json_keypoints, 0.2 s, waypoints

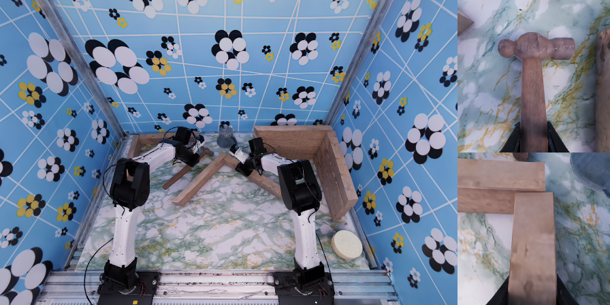R 491 -97 32, 40 49 -78, 80 -60 3, 35. L 524 125 43, 40 -25 -88, -58 -81 -3, 26. Camera -118 -59 882, 64 1 -77, 1 -100 -1
{"right": {"points": [443.7, -155.6, 125.4, 469.3, -80.9, 30.9, 513.2, -113.6, 32.8]}, "left": {"points": [476.8, 155.0, 149.5, 511.0, 106.4, 42.7, 537.8, 144.0, 44.2]}}

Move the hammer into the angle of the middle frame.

{"right": {"points": [443.7, -155.6, 125.4, 483.2, -91.3, 31.5, 499.2, -103.2, 32.2]}, "left": {"points": [477.3, 156.1, 151.8, 519.1, 117.9, 45.4, 530.7, 134.2, 46.1]}}
